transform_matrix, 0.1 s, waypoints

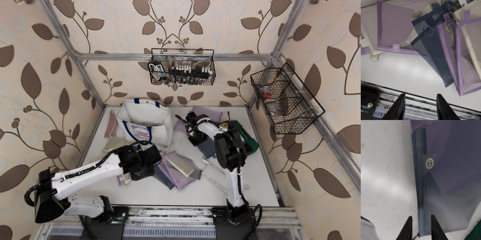R 381 -157 44, 6 -10 -99, 57 -81 12, 23. L 158 117 154, 21 1 -98, 33 -94 6, 40. Camera -122 -57 896, 63 1 -78, 1 -100 -1
right matrix: 0.821 0.567 0.065 0.381 0.571 -0.815 -0.102 -0.157 -0.005 0.121 -0.993 0.044; gripper: 0.023
left matrix: 0.921 0.329 0.210 0.158 0.334 -0.942 0.014 0.117 0.202 0.057 -0.978 0.154; gripper: 0.040

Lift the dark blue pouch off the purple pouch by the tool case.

right matrix: 0.822 0.565 0.064 0.381 0.569 -0.815 -0.108 -0.157 -0.009 0.125 -0.992 0.043
left matrix: 0.938 0.148 0.315 0.177 0.147 -0.989 0.027 0.187 0.315 0.021 -0.949 0.154
